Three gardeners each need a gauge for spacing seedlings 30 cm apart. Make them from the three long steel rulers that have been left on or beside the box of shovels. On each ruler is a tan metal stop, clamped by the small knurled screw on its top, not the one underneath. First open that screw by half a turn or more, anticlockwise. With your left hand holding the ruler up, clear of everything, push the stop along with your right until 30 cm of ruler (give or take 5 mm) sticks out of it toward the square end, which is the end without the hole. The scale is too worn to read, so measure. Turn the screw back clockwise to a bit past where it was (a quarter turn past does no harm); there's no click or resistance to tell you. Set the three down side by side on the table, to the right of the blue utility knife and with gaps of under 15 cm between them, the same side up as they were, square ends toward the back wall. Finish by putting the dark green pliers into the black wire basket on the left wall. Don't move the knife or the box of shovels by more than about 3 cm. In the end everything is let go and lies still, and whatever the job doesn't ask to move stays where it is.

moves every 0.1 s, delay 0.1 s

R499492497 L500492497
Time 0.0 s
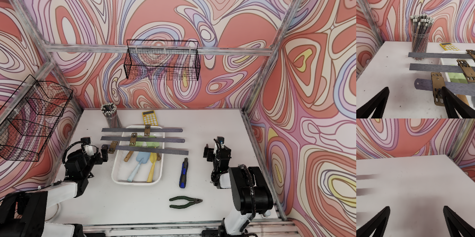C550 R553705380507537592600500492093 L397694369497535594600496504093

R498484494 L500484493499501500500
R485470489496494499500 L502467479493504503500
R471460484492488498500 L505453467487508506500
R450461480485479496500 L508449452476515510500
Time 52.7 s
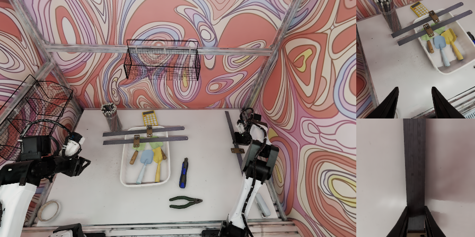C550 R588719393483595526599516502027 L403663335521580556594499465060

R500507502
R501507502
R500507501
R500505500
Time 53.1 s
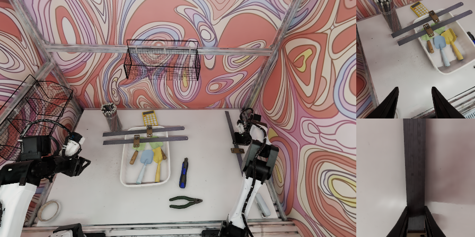C550 R588720394484595526599516502027 L403663335521580556594499465060

R500502500
hold
hold
hold
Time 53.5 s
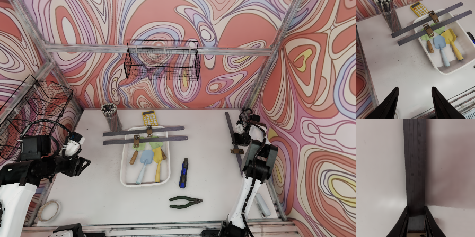C550 R588721394485595526599516502027 L404663335522580556594499465060

hold
R500499500500500500522
R500499500500500500521
R500499500500500500519
hold
R500492500
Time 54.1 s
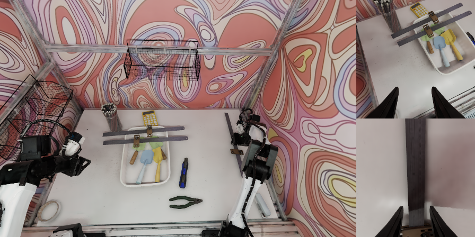C550 R588721394485595526599515502047 L404663335522580556594499465060

R500486500
R500469498
R500453496
R499437486
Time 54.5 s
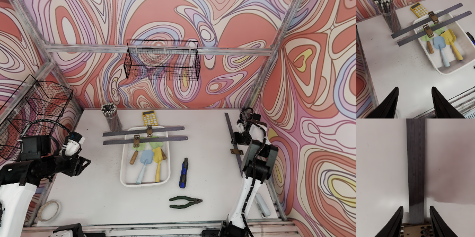C550 R588719394485595526599515502047 L404663335522580556594499465060

R497424477
R483426469501491499540
R470434468503482498540
R448458466503469497527
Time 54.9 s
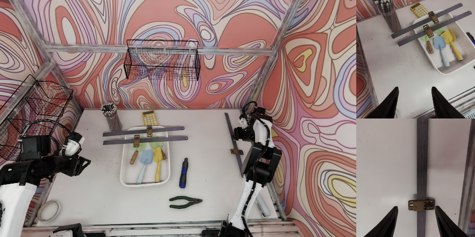C550 R586702390485595526599515504076 L404663335522580556594499465060

R428481465502459498507
R417495467501453498500
R418496471504450499500
R422492473507451499500
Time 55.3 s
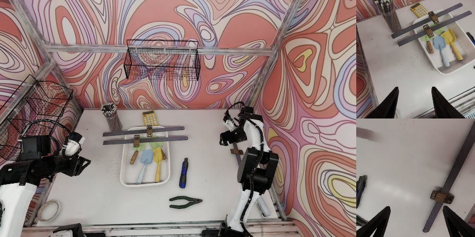C550 R564697380479596518590512541092 L404663335522580556594499465060

R425489474509451500500
R425487476510451501500
R424489476510451502500
R424491474509451503500
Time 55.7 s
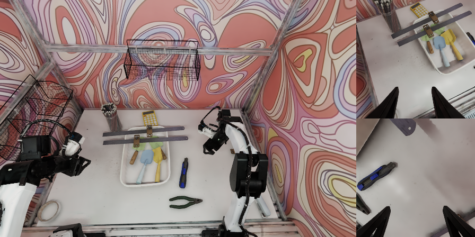C550 R539698371473596509559509580092 L404663335522580556594499465060

R424493473508451503500
R429495475508455504500
R434498476507459504500
R451509483505471504500
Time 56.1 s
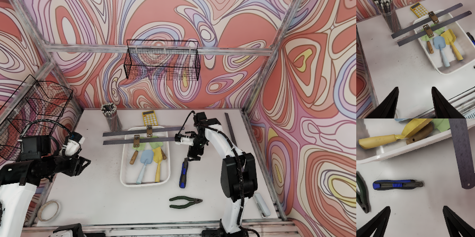C550 R514698363470595501514503599092 L404663335522580556594499465060

R465520488503482504500
R477531494500491503500
R481538496499496502500
R481532498499498502500
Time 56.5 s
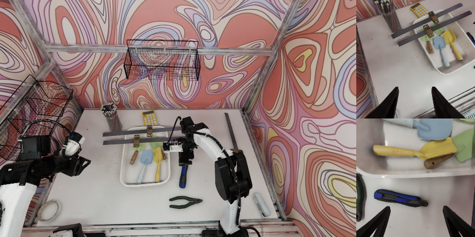C550 R502703359468595499494499600092 L404663335522580556594499465060

R480524498
R481512499
R483506499
R486504497
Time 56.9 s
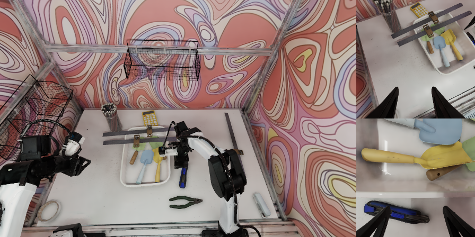C550 R496710359467595499491498600092 L404663335522580556594499465060

R487503496
R488502496498502501500
R488500497499503501500
R488499497499504501500
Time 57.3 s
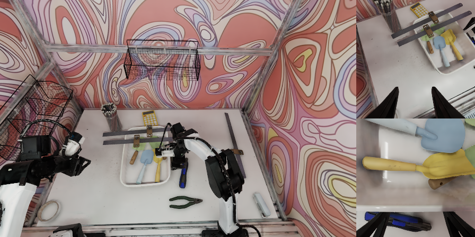C550 R493711358467594498492499600092 L404663335522580556594499465060

R488499497499504501500
R487499496499503501500
R486499497499503501500
R485499497499503502500
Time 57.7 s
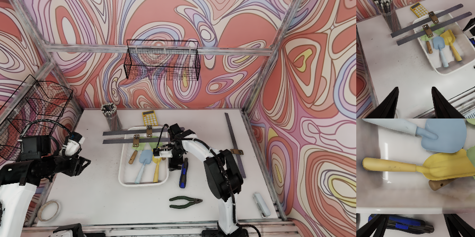C550 R491711356469595499495500600092 L404663335522580556594499465060

R483499497500503502500
R482499498500503503500
R482498498500502503500
R482498499500502503500
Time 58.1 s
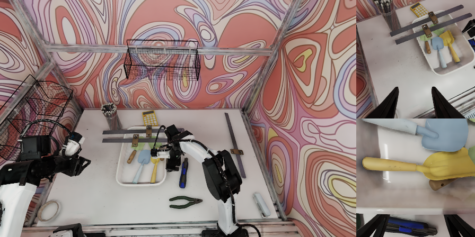C550 R488712355470595499499501600092 L404663335522580556594499465060

R481498499501502503500
R483498500501501503500
R484498501501500504500
R487498502501499504500
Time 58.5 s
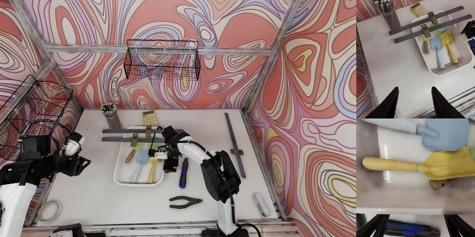C550 R486712354470595500502501600092 L404663335522580556594499465060

R489498502501499504500
R489498502501498504500
R489498502501498504500
R489498502501498504500
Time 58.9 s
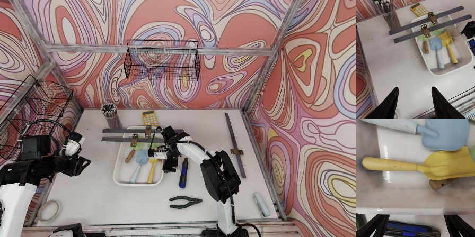C550 R486712354470595500503501600092 L404663335522580556594499465060

R491498502501498504500
R493498501501499503500
R495497501
R497498501
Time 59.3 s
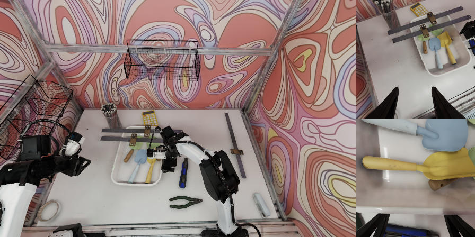C550 R484712354468595500502500600092 L404663335522580556594499465060

R499498500
hold
hold
hold
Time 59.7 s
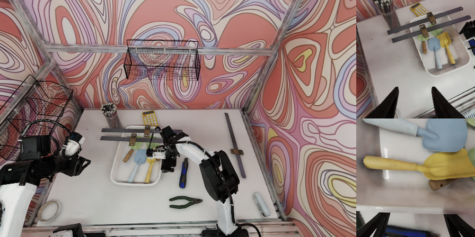C550 R483712354467594500502500600092 L404663335522580556594499465060

hold
R504499500
R508499500
R514494500
R521490500
R522475499
R522460497
R518450503500501500460
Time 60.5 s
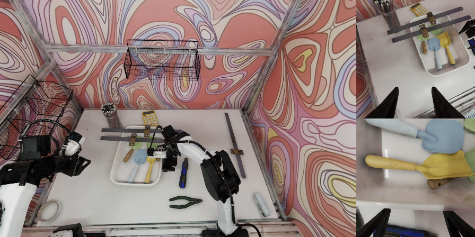C550 R483709355465594500500500600092 L404663335522580556594499465060

R514445508499502501460
R505458524498503506476
R498474536495504511500
R491494548493504514500
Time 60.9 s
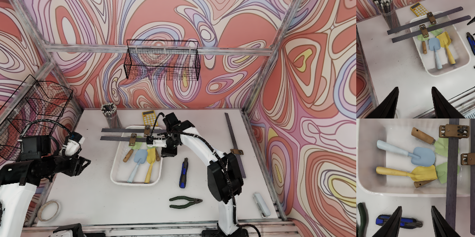C550 R480691363455589506499493600051 L404663335522580556594499465060

R487510553491503515500
R489520544491503511500
R491521534492502507500
R499518518493502503500
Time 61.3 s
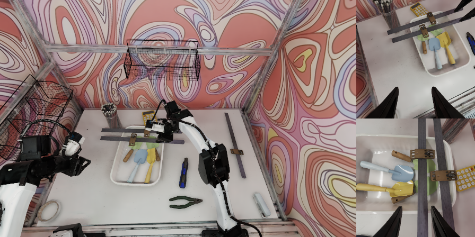C550 R472691382440580506502494600051 L404663335522580556594499465060

R505515509493503500500
R511513500492503497500
R513510499493504496500
R515511498493504495500
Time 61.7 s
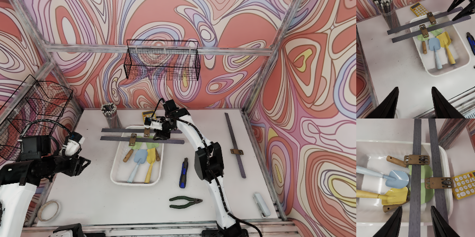C550 R468692386436577504500495600051 L404663335522580556594499465060

R516513496493504495500
R516513497493504495500
R516513497493504495500
R514512498494504496500
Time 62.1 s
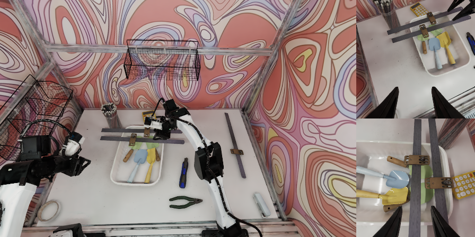C550 R469692386436577503501496600051 L404663335522580556594499465060

R511510499496503496500
R507508499497502497500
R503507499498501497500
R502506499
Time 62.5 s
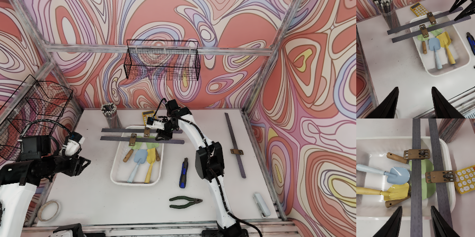C550 R472694386438579502503500600051 L404663335522580556594499465060

R501503500
hold
R499498501
R499497500
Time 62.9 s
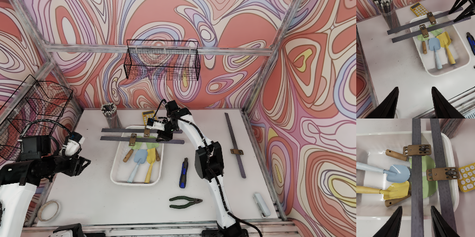C550 R472696386440580501504502600051 L404663335522580556594499465060

R499497500
R499497500
R499497501
R499497501
R499497501
R499497501
R497500501
R495503501502500501500
R491510502
R488517503503501502500
R484517502503501502500
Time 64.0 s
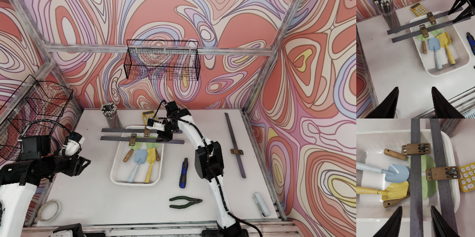C550 R472698386440580502504501600051 L404663335522580556594499465060

R481517502503500502500
R480510504504500502500
R482511504503500501500
R486515502
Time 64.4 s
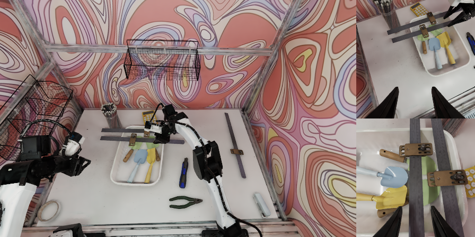C550 R468702386439579503505499600051 L404663335522580556594499465060

R489518501
R492515501
R493511501
R495508500
